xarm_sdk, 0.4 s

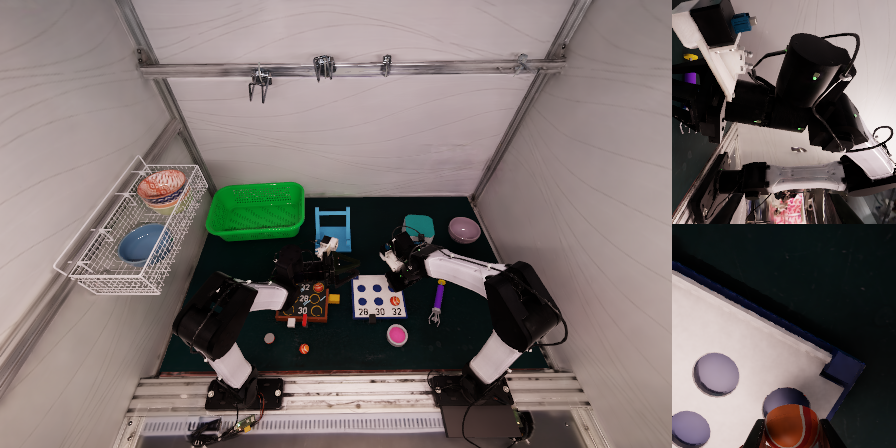R 308 -141 53, 24 13 -96, 47 -88 0, 31. L 272 3 209, 8 -100 1, 0 1 100, 45. Camera -129 57 874, 65 0 -76, -1 -100 -1
right.set_servo_cartesian([308.4, -141.4, 52.8, 179.9, -16.0, 28.3])
right.set_gripper_position(283)
left.set_servo_cartesian([271.7, 3.0, 209.5, 89.7, 0.2, 4.4])
left.set_gripper_position(409)

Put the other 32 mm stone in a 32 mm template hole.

right.set_servo_cartesian([306.3, -139.4, 37.8, 180.0, -16.0, 28.3])
right.set_gripper_position(247)
left.set_servo_cartesian([271.9, 2.9, 209.2, 89.7, 0.3, 4.4])
left.set_gripper_position(419)
